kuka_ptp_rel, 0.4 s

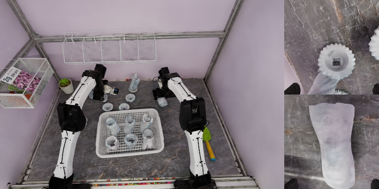R joints 12 134 121 -62 0 2, 509 -197 89, 26 6 -96, 17 -99 -2, 88. L joints -13 146 144 -70 -8 86, 551 203 100, 33 6 -94, -94 15 -31, 88. Camera -116 -50 876, 64 -1 -77, -3 -100 -1

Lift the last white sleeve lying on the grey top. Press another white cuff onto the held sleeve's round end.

R: PTP_REL {A1 -0.03, A2 0.24, A3 0.20, A4 -0.24, A5 -0.03, A6 0.04}
R: GRIP(88.8)
L: GRIP(88.8)
